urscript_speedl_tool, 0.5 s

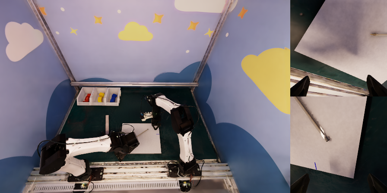R 98 838 472, 0 97 -24, 0 24 97, 95. L -86 836 266, 19 97 15, 74 -24 63, 95. Camera 891, 2 74 67, 100 -3 0

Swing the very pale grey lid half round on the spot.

speedl(in_tool([0.002, -0.002, 0.034, -0.02, 0.01, 0.00]), a=5) # right
rq_move(3) # right
speedl(in_tool([0.008, -0.004, 0.036, 0.01, 0.01, 0.00]), a=5) # left
rq_move(4) # left
